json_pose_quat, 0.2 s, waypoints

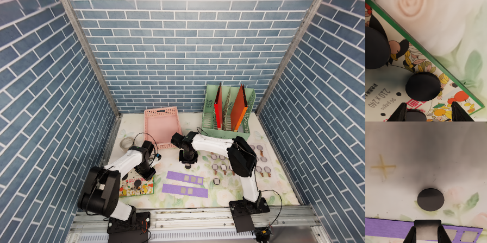R 259 -15 62, 2 1 -100, -17 -99 -1, 24. L 213 225 45, -4 1 -100, -70 -71 2, 49. Camera -139 68 891, 66 -8 -75, -11 -99 1
{"right": {"position": [0.259, -0.015, 0.062], "rotation": [0.005, -0.996, 0.085, -0.007], "gripper": 0.024}, "left": {"position": [0.213, 0.225, 0.045], "rotation": [0.003, 0.925, -0.379, -0.018], "gripper": 0.049}}

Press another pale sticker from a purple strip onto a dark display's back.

{"right": {"position": [0.260, -0.019, 0.052], "rotation": [-0.003, -0.996, 0.085, 0.001], "gripper": 0.018}, "left": {"position": [0.220, 0.223, 0.052], "rotation": [0.000, 0.924, -0.383, -0.005], "gripper": 0.050}}
